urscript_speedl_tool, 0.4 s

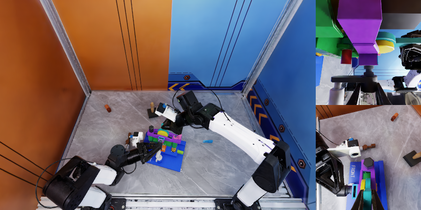R 24 636 424, -69 70 19, 29 2 96, 10. L -10 709 353, 93 -1 36, -1 -100 2, 24. Camera 872, -1 75 66, 100 1 0

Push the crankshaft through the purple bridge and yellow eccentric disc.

speedl(in_tool([-0.002, 0.005, 0.001, -0.01, 0.00, 0.00]), a=5) # right
rq_move(255) # right
speedl(in_tool([0.014, 0.001, 0.013, 0.00, 0.00, 0.00]), a=5) # left
rq_move(255) # left
